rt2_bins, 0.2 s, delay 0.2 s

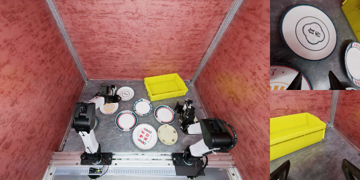R 373 -347 114, 95 -24 -21, -25 -97 -2, 91. L 450 201 71, 51 -49 -70, -26 -87 42, 47. Camera -121 59 889, 64 -1 -77, 0 -100 1

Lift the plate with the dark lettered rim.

0 128 128 128 128 128 128 0 125 114 131 114 147 119 167
